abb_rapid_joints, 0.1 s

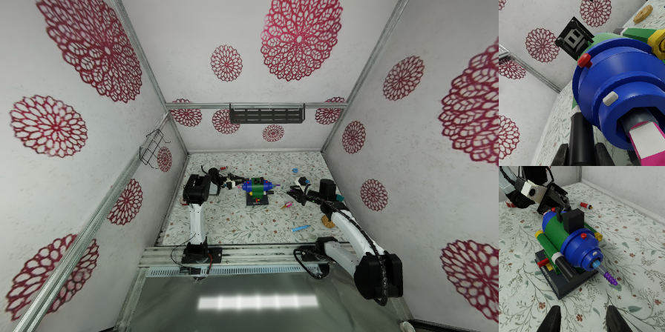R joints 2 56 32 -11 -49 -25, 268 -168 191, 53 77 -36, 82 -57 0, 35. L joints -5 130 58 69 83 51, 400 102 105, 3 -100 0, -66 -2 -75, 21. Camera -137 65 878, 65 -1 -76, -2 -100 0
T_ROB_R: MoveAbsJ [1.7,55.8,32.1,-10.6,-48.9,-25.2], vmax, fine, tool0;
T_ROB_R: g_MoveTo 34.7;
T_ROB_L: MoveAbsJ [-4.8,129.9,58.3,68.6,82.6,51.1], vmax, fine, tool0;
T_ROB_L: g_MoveTo 20.9;

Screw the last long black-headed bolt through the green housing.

T_ROB_R: g_MoveTo 35.4;
T_ROB_L: MoveAbsJ [-4.9,130.6,58.5,71.2,82.7,87.5], vmax, fine, tool0;
T_ROB_L: g_MoveTo 10.1;
